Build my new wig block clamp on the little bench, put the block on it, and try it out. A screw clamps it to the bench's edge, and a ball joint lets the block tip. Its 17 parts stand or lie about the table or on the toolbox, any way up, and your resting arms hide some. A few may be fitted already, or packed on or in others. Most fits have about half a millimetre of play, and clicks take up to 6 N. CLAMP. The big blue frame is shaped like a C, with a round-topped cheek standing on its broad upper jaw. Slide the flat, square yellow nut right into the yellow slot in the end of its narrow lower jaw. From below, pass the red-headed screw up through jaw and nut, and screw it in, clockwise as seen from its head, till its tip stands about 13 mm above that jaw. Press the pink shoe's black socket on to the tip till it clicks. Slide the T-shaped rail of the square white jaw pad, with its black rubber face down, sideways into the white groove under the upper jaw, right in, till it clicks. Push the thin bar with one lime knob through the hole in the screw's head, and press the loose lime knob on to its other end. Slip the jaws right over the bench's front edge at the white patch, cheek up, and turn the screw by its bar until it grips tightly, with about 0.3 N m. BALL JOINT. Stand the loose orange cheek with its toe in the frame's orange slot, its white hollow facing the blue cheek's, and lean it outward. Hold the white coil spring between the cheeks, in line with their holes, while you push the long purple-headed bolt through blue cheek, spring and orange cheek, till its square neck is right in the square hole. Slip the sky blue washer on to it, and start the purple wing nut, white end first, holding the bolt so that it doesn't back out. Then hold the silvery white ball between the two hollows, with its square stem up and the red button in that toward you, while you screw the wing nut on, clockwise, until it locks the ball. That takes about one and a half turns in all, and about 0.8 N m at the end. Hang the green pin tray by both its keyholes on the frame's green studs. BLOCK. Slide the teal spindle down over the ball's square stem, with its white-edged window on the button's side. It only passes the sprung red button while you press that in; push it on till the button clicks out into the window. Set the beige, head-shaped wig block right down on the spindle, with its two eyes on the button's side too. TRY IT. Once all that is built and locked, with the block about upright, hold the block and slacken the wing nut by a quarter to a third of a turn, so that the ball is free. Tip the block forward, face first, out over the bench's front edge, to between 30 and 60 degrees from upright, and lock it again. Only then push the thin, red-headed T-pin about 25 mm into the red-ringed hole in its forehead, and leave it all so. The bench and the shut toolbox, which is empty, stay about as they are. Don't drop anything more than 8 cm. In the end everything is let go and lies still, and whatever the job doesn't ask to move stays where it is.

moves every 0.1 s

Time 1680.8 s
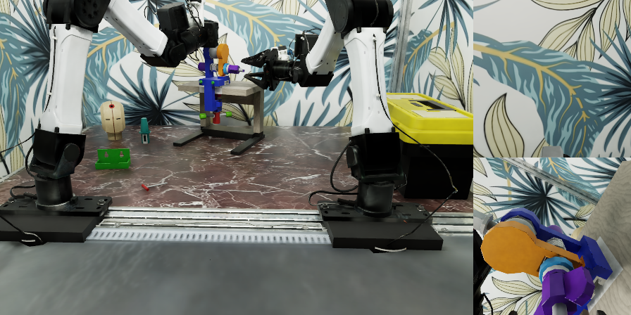C519 R504530533410499543518590539047 L484499543542474587590499456014

R505500496566503467500
R505501496567503466500
R505501496567503466500
R505501496567503466500
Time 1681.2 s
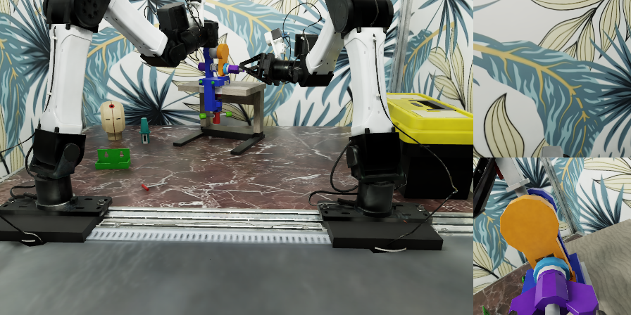C519 R504529533410499543541530586047 L484499543542474587590499456014

R505501496567503466500
R505501496567503466500
R505501496567503466500
R505501496566503467500
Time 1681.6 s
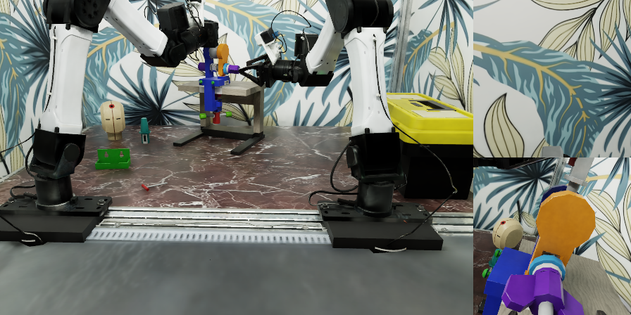C519 R504529532410499544541466585047 L484499543542474587590499456014

R505502496566503467500
R505502496566503467500
R505503496565503466500
R505504496546502476500
